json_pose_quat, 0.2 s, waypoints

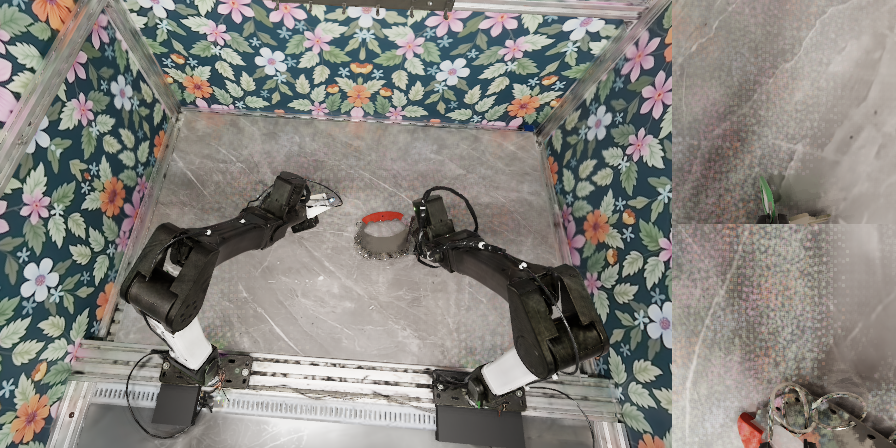R 371 -170 36, 52 9 -85, -86 11 -51, 12. L 415 104 56, 58 -35 -74, -81 -39 -45, 3. Camera -2 16 884, 41 2 -91, 7 -100 0
{"right": {"position": [0.371, -0.170, 0.036], "rotation": [0.229, -0.650, 0.710, -0.147], "gripper": 0.012}, "left": {"position": [0.415, 0.104, 0.056], "rotation": [0.034, -0.751, 0.553, -0.360], "gripper": 0.003}}

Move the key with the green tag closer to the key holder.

{"right": {"gripper": 0.011}, "left": {"position": [0.410, 0.086, 0.075], "rotation": [-0.041, -0.667, 0.619, -0.413], "gripper": 0.000}}
